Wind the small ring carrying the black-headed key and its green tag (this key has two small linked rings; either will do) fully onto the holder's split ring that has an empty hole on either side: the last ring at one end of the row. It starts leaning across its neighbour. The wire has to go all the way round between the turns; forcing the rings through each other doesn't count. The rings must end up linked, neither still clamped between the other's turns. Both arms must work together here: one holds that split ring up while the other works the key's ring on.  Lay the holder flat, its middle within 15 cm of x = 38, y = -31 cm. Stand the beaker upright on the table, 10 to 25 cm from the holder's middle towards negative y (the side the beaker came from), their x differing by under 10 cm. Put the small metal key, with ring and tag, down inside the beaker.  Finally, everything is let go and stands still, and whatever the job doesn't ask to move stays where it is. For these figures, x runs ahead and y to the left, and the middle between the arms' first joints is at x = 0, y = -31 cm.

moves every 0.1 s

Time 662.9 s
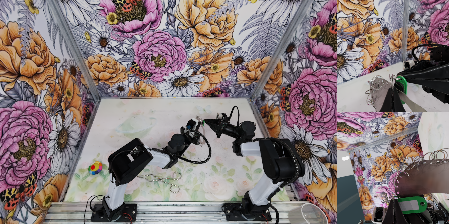C549 R546666381409491540480595476001 L541669379563489577577500437002

R499496497 L500492499504500496499
R499496497 L500492499503500497499
R499496497502498499499 L500492499503500497499
R499496497502498499499 L499492499503500497499
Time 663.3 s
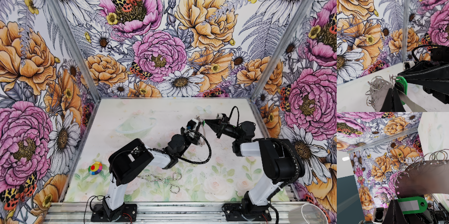C549 R546666381409491540480595476001 L541669379563488577578500437002

R499496497502498499499 L499492499503500497499
R499496497502498499499 L499492499503500497499
R499496497502498499499 L499492499503500497499
R499496497502498499499 L500492499503500497499
R499496497 L500492499503500497499
R499497498 L500493500502500497499
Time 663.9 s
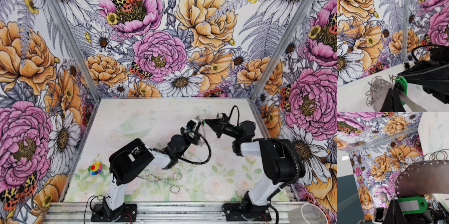C549 R546666381409491539481595477001 L541668379563486577578500437002

R500498498 L500494500
R500499498 L500494500
R499499498 L500495500
R499499497 L500495500
R499499497 L500495500
R499499498 L500495500
R499499498 L500495500
R500499498 L500495500
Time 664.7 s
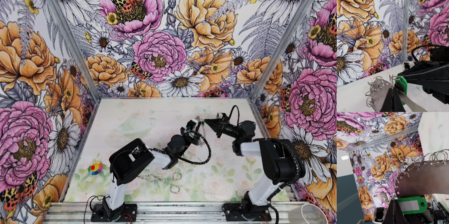C549 R546665381408491539481595477001 L541668379562486577578500437002

R500499498 L500495500
R499499498 L500495500
R499499497 L500495500
R499500498 L500496500
R500500498 L500496501
R500500498 L499497501
R500500498 L500497501
R499500498 L500497500
R499500498 L500497500
R499500498 L500497500
R499501498 L500497500
R499501498 L500497500
R500501498 L500497500
R500501498 L500497500
R500501498 L500497500
R499501498 L500498501
R499501498 L500498501
R499501498 L500498500
R500501498 L500498500
R500501498 L500498500501500499499
R500502498
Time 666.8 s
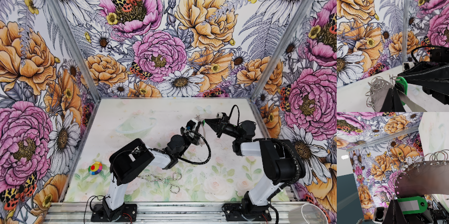C549 R546665381408491539481596477001 L541667379562484577578500437002

R499502498
R499502498
R499503498
R500503498
R500503498
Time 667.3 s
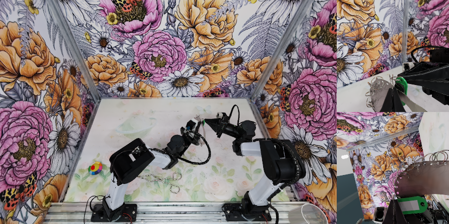C549 R546665381408491539481596478001 L541667379562484576577500437002

R500503498
R500503498
R500503498
R500503498
R499503498
R499503498
R500503499 L500500501501500499499
R500503499 L500500501
R500503499
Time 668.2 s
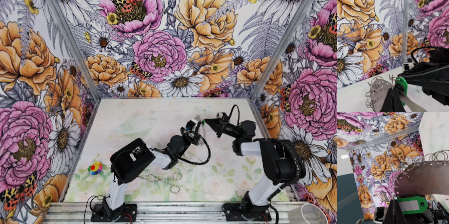C549 R546665381408491539481596478001 L541667379562482576577500437002

R499503498
R500503498
R500503499
R500503498
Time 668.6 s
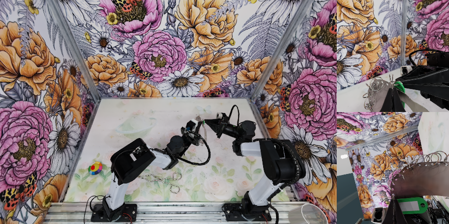C549 R546665380408491538482596477001 L541666378563480575576499436002

R500502499 L500504502
R500502499 L500505502
R500502499 L500504502499499501499
R500502499 L500504502
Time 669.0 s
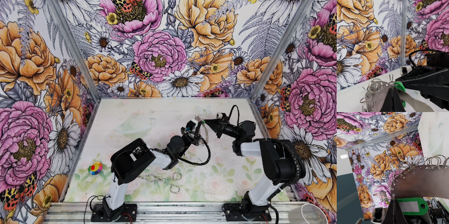C549 R546665380408491538482596477001 L541666378563480575576499436002

R500502499 L500504502
R500502499 L500504502
L500504502
L500503502
